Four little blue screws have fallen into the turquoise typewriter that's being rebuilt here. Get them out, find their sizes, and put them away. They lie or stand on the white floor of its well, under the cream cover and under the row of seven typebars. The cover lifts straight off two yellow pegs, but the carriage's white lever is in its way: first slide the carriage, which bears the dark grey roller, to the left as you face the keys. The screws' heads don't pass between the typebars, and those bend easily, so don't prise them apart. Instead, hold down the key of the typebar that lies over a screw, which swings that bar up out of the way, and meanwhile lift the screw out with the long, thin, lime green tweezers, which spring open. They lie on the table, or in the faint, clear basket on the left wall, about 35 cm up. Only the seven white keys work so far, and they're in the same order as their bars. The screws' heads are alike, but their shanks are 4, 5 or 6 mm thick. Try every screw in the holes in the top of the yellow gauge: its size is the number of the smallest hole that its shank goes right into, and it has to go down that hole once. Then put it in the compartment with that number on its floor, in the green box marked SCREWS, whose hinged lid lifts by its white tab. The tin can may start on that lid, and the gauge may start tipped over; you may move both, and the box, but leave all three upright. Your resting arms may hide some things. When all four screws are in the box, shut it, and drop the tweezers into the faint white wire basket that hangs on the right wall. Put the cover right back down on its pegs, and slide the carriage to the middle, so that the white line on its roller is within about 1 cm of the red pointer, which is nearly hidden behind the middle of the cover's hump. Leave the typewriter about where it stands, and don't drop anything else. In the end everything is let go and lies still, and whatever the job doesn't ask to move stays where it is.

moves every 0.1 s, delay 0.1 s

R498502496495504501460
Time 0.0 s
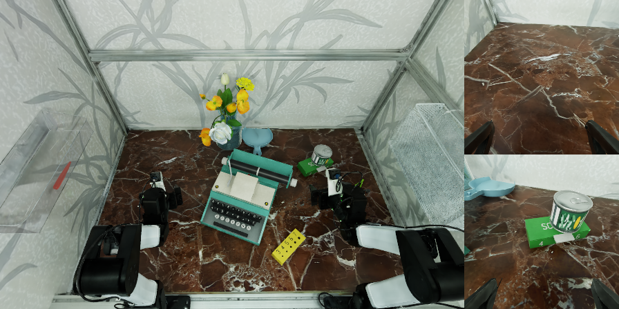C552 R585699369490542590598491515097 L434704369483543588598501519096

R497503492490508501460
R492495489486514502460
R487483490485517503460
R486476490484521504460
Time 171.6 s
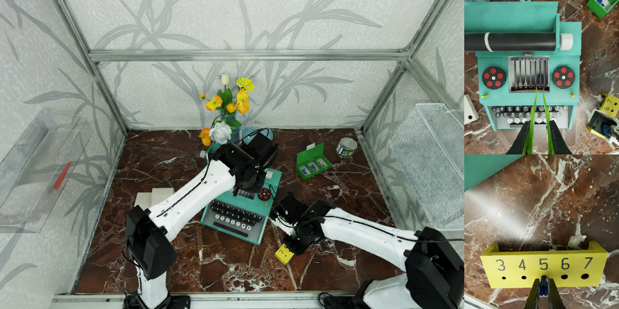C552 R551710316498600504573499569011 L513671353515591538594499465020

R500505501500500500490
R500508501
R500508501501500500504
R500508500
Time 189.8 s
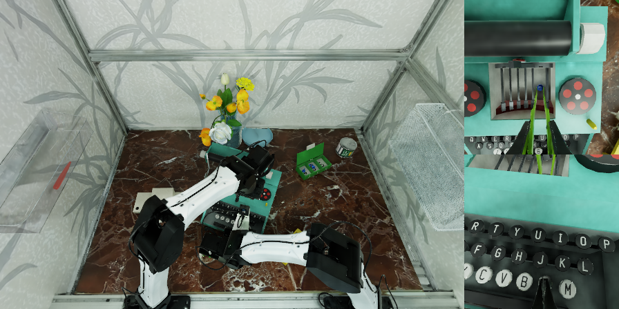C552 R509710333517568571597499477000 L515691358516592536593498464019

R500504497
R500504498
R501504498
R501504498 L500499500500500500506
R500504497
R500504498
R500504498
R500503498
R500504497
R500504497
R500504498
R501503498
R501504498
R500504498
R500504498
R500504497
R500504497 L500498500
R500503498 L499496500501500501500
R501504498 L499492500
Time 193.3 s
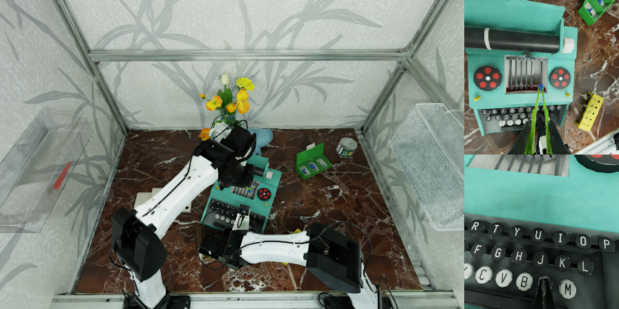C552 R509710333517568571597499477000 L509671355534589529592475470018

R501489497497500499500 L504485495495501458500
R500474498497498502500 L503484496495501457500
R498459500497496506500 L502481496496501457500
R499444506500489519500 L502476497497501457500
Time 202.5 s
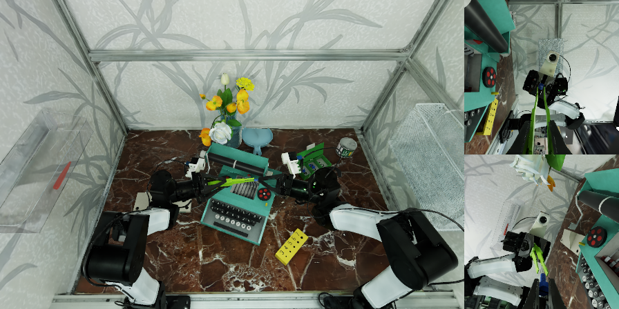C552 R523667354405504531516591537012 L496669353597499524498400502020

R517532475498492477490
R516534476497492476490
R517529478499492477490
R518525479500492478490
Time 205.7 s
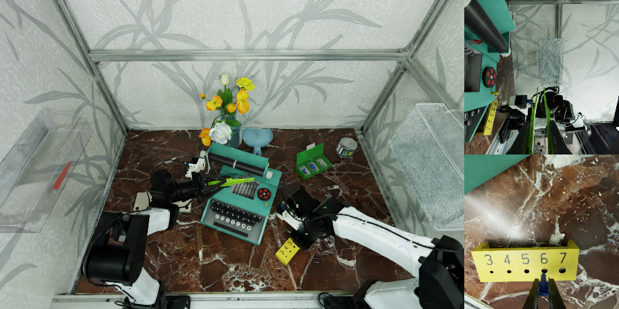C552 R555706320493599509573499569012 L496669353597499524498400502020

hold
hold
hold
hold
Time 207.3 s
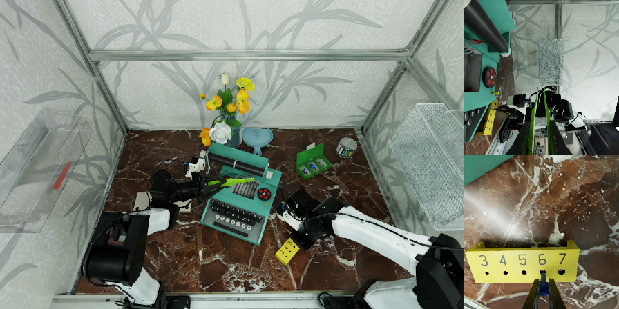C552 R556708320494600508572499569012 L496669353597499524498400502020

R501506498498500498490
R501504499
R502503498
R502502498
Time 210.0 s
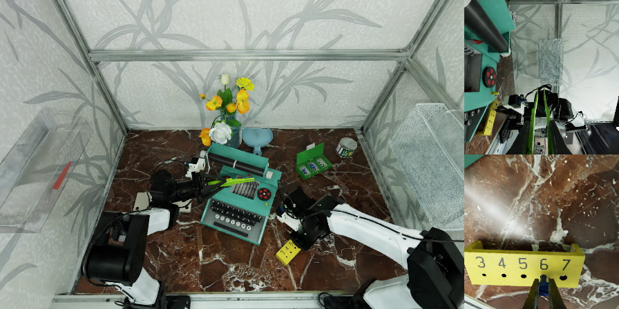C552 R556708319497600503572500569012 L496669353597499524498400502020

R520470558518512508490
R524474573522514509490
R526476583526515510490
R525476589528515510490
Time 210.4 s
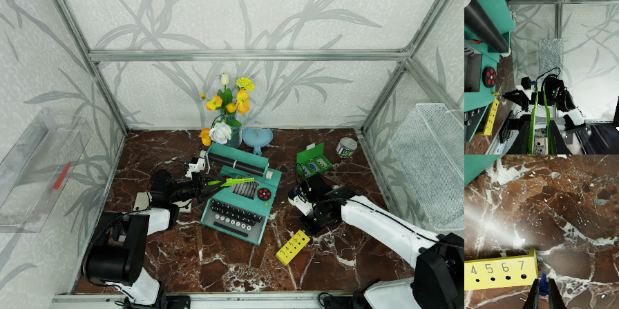C552 R565703333493599515583497556012 L496669353597499524498400502020

R524476592529515509490
R525477593529515509490
R526475594530516509490
R527473595531516509490
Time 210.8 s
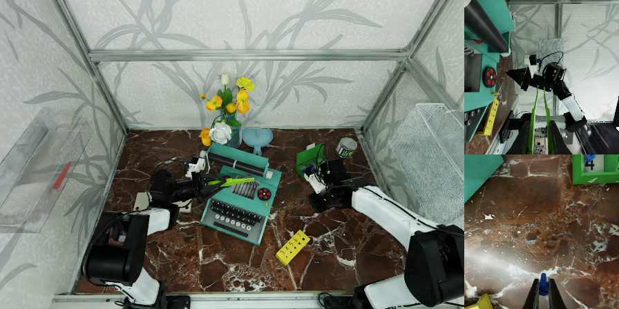C552 R576702355493593536592493538012 L496669353597499524498400502020

R528470596532517510490
R528469596532518510490
R529467596532518510490
R530465596533518510490
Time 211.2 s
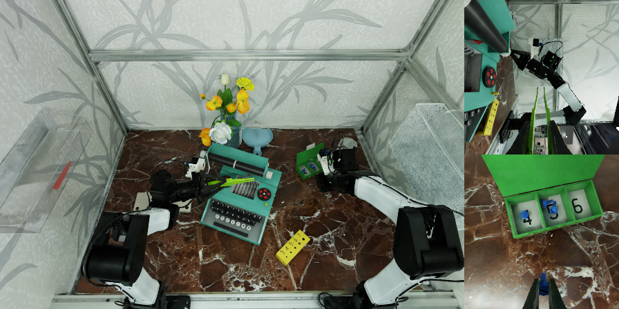C552 R588703378497583555598492518012 L496669353597499524498400502020

R526474583529515509490
R522483570526513507490
R512489547519508505490
R505489531514504503490
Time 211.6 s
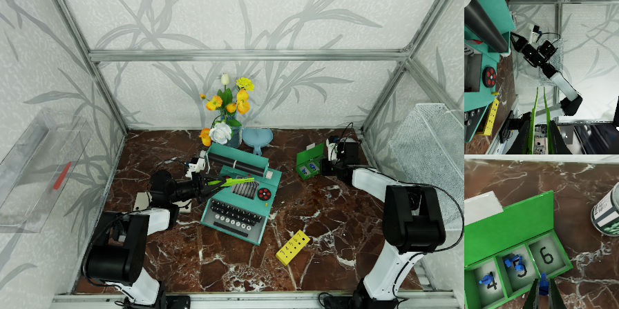C552 R596705397501572569600497502012 L496669353597499524498400502020

R503481523512502502490
R502477520511502501490
R503479517510502501490
R503481516509501501490
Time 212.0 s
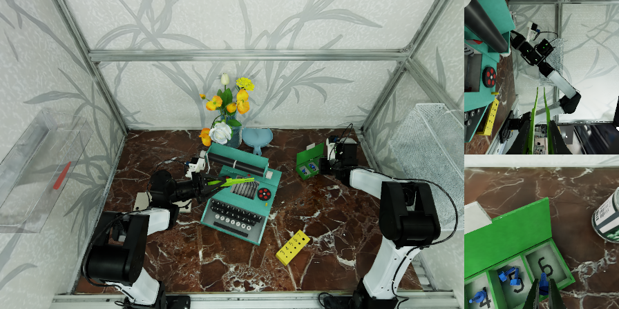C552 R596706400501570572600498500012 L496669353597499524498400502020

R502481515508501501490
R502482515508501500490
R502484513507501500490
R502486511506501500490
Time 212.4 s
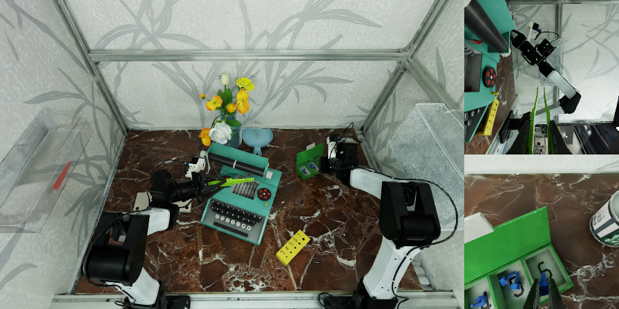C552 R596704402501567574600499500012 L496669353597499524498400502020

R501492507504501500490
R501497503
hold
hold
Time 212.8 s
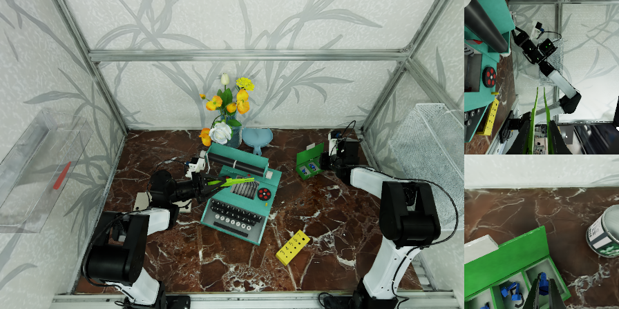C552 R596701404502563577600499499012 L496669353597499524498400502020

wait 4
R499504500 L501501499497501503500
R499508502 L503502499494502505500
R498516502 L504499498494502507500
R498520502 L505496499494503508500
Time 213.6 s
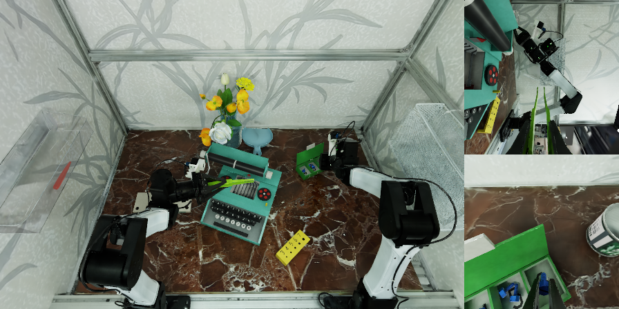C552 R597703404502564577600498498012 L496669352597502524501400504020

R498520500 L505498497493503509500
R498520498 L506501496491503509500
R498518496 L507501494489504511500
R498517494 L508499493488504514500
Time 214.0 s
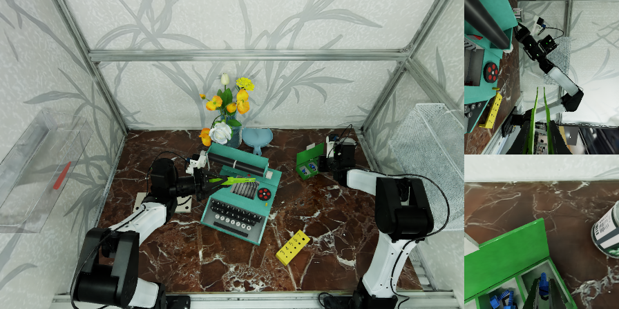C552 R597708406502563577600498498012 L497666352597510522509401506020

R499513494 L508495492488504516500
R499509494 L508495488487505517500
R498507494498499500514 L507499486485505517500
R498508493498499500505 L507501485484505518500
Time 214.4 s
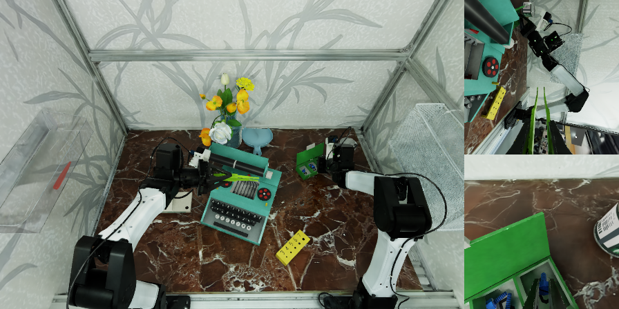C552 R597709406502563578600498498012 L500660352596524517522403511020

R498509493 L506503486484504518500
R498509493498499500495 L506505487483504518500
R498501491497499500500 L505505486483504518500
R498491491497499500500 L505503487483504518500
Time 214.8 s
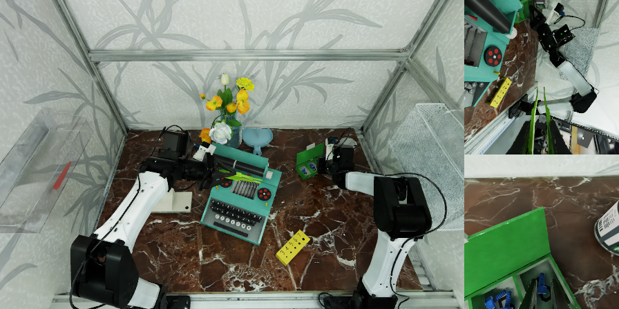C552 R597710405502563578600498498016 L503655350591539511537409516020

R495471488500498499500 L505502488484504517500
R493453484503497498500 L505502488486504516500
R479442471511494494500 L503504490488503512500
R465440462518490490500 L502506492490502509500
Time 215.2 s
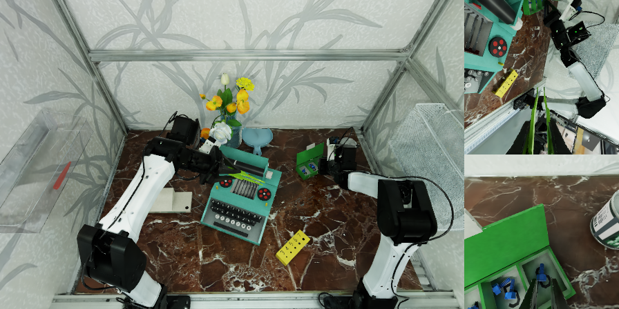C552 R597705402503563578600498498016 L505651348585552504550416521020

R452449452521486486500 L500508493491501506500
R448452452523484485500 L500508495493501504500
R452450454526485484518 L501508496494501503500
R454446455529486485518 L501506498495501502500
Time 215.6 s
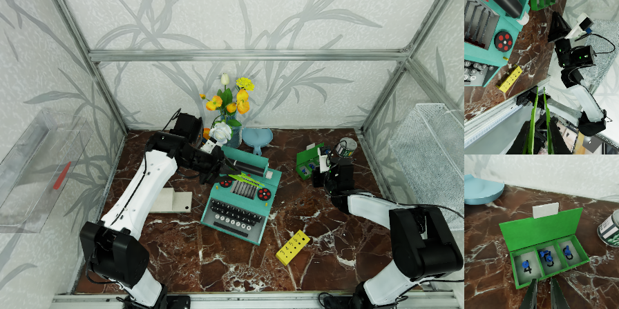C552 R581694384496551586598486513020 L505651347583556501554419524020

R453446456530486485510 L502506498495501501500
R453447455530486485500 L502505499495501501500
R453449454530487484500 L502505498496501501500
R453450453530487484500 L501502498
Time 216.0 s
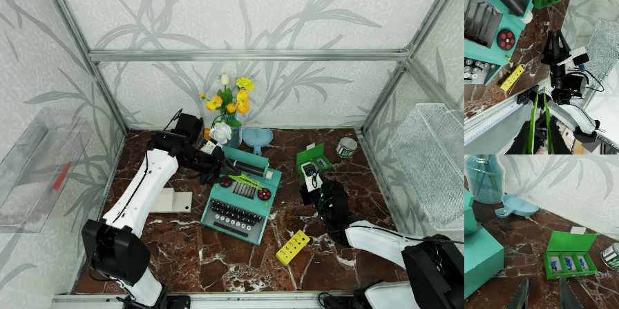C552 R563684368484530594590467527033 L505653347582557499555421526020

R453451453530487484500
R453452453531487484500
R452453453531486484500
R451454453531486484500
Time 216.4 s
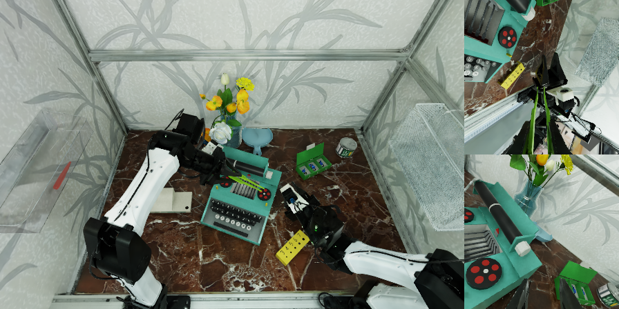C552 R544674351467510594576444533033 L505653346582558498556422527020

R451454456530485485500
R450457458529485486500
R460467476521490489500
R468471493516494493500
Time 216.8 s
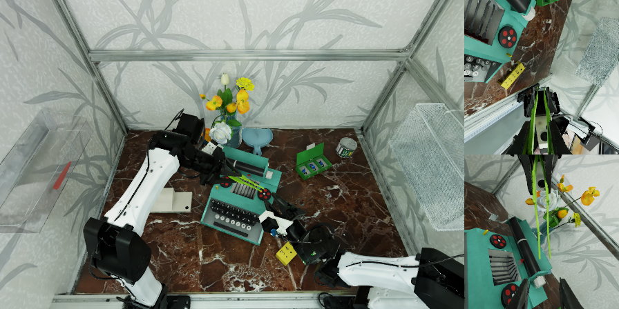C552 R526665337448494585559425530033 L505653346582558498556422527020

R481473505510498498500
R488479507507499501500
R494485504504499502500
R496488502503499502500
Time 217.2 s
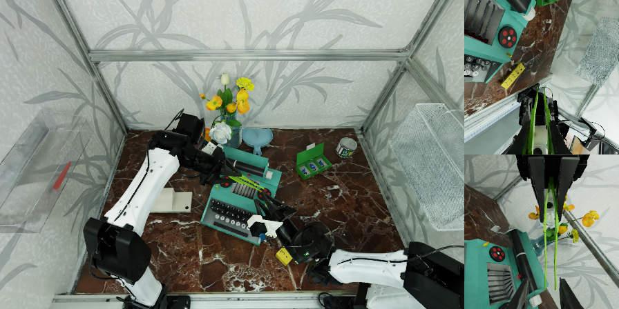C552 R519662337445489583554420525033 L505653346582558498556422527020

R497487501503499502500
R497486501503499502500
R497486501503499503500
R497486501503499503500
R498488500502499502500
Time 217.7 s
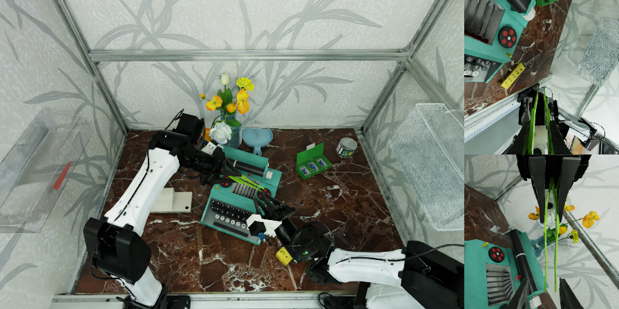C552 R519661337445489583554419525033 L505653346582558498556422527020

R499493500
R500496500
R501497500
R501498499
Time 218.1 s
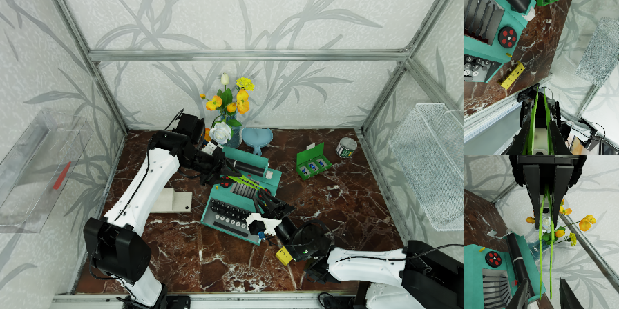C552 R518659337444487582555420524033 L505653346582558498556422527020

R501498499
hold
hold
hold
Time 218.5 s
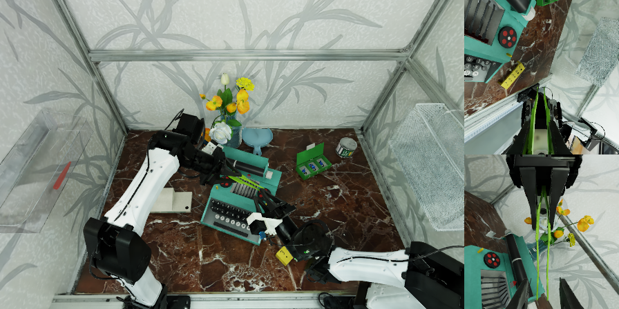C552 R519658337444486582555420524033 L505653346582558498556422527020

hold
hold
hold
hold
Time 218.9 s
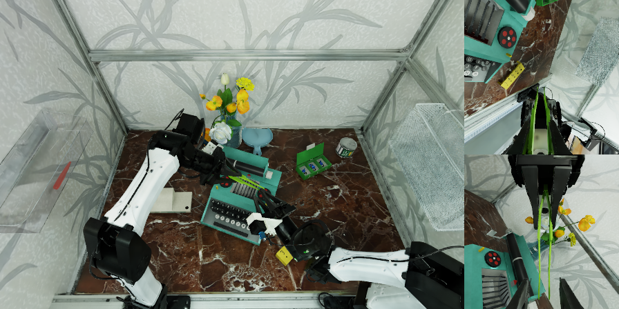C552 R519658337444487582554420524033 L506653346582558498556422527020

R496499505
R493499511
R488499520
R485503526
R486506522
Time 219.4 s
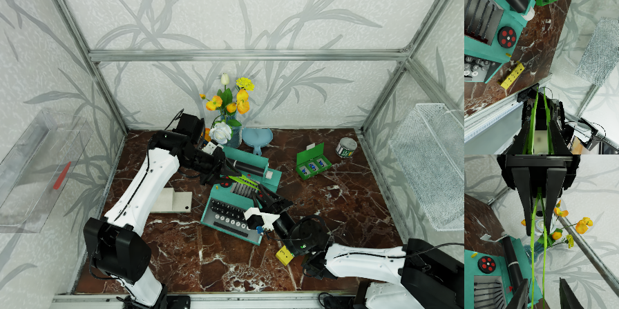C552 R517656341445485582556420523033 L506653346582558498556421527020

R489506515
R493508507
R495509503
R497509502
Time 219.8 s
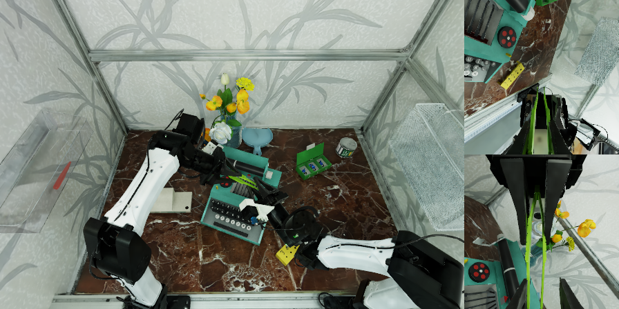C552 R514655346445485582556420522033 L506653346582558498556421527020

R497510502
R498509502
R498509502
R498508502
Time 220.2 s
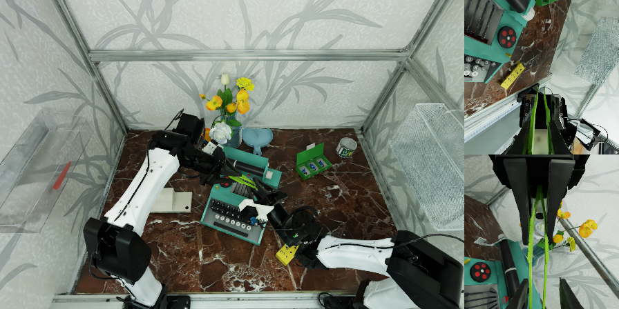C552 R514656346445485582555420523033 L506653346582558498556421527020

R499505502
R500502501
hold
hold
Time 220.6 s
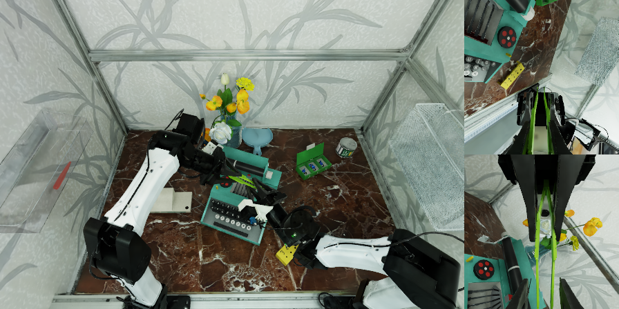C552 R513658346444487582555420524033 L506653346582558498556421527020

R500499500501500500466
R500499500501500500466
R500500500501500500487
R500499500501500500493
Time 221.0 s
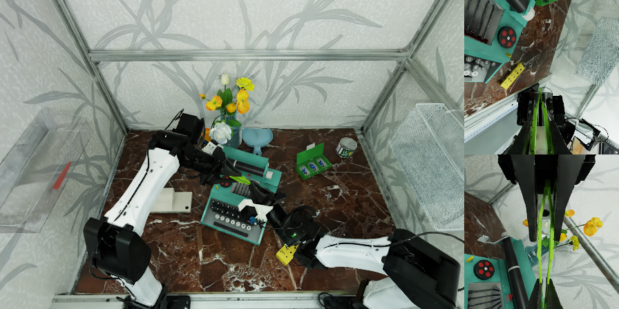C552 R513658346444487582555420524007 L506653346582558498556421527020

R500499500501500500493
R500498499501500500493
R501498499
hold
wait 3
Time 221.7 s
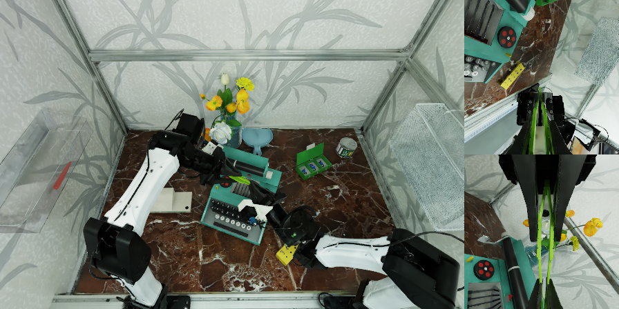C552 R513658346444487582554420524007 L506653346582558498556421527020

hold
hold
L500500500500500500516
L500500500500500500516
L500500500500500500509
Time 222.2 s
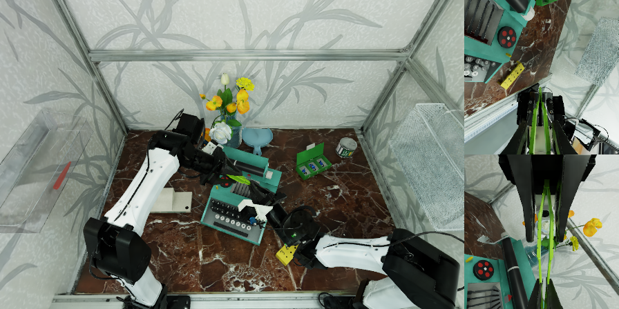C552 R513657346444487582554419524007 L506653346582558498556421527031

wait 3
L494497498
L487494497499501501500
L476486496
L466480496
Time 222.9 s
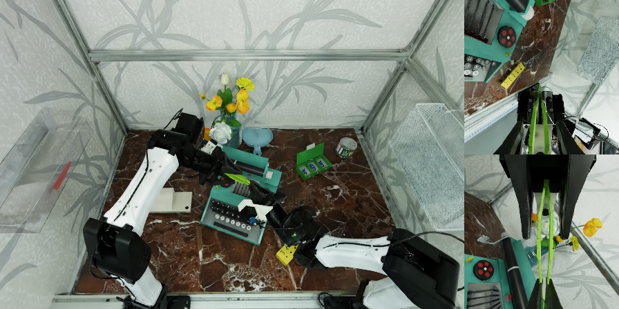C552 R513657346444487582554419524007 L504651346582557498556421525035

R509503493498501501493 L460482498499501502500
R517505486497502501493 L459485497500501503500
R540498488492508505493 L456507507507501511540
R557491494487513509493 L452526517513500517540
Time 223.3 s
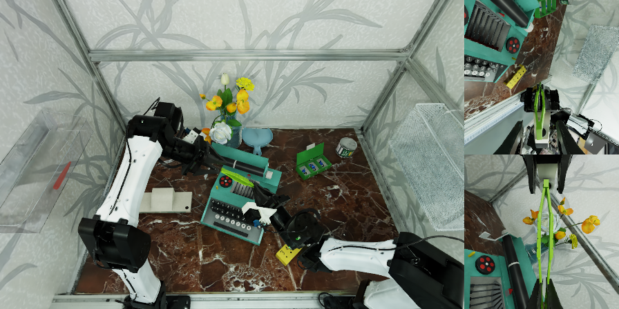C552 R517658344445487582555420524007 L492644351581558503556420522044

R568485499484517512493 L447546524518499524540
R573488503481519513493 L443559530521497529522
R573498506478519511493 L441566529522497532512
R571506506476518509493 L439560527526497534500
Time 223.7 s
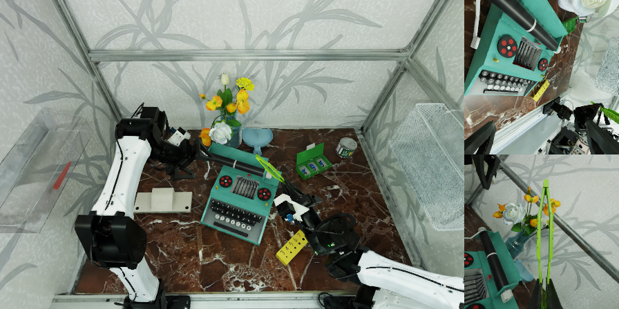C552 R539644341460484590572433520007 L477658358569571513569429514095

R569506506475517509493 L437554524527498535500
R567499505476517511493 L435552523527498536500
R566493503477516513493 L432552518525498538500
R564492501477514514493 L430551513523497540500
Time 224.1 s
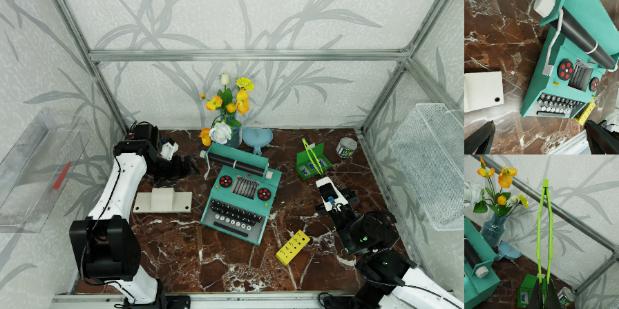C552 R564638342481494598584448513007 L460679362546584528587451504095

R562492500478512515493 L430547504521497540500
R560493499478511515493 L430541498520496540500
R557494498478510516493 L441533497517497533500
R555492498478509518493 L452527499514497527500
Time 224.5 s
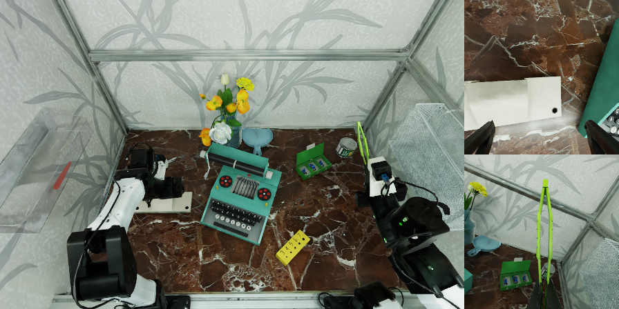C552 R590628341504505600593463498007 L443698359518590540598481500095

R554492501478508519493 L468516505510498519500
R554493502479508520493 L480510506507498512500
R553493501479508521493 L486502507505498508500
R552492500480509522493 L489501503503497506500
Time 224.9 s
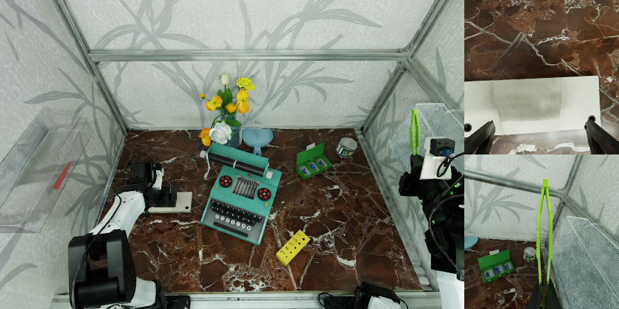C552 R615619341523522595596477482007 L436704359505588547600495498095

R554488500482510522493 L490503499501497505500
R556487500484511522493 L491504497500497504500
R549497500487508518493 L492505496500497504500
R541509501490506515493 L492505496499497504500
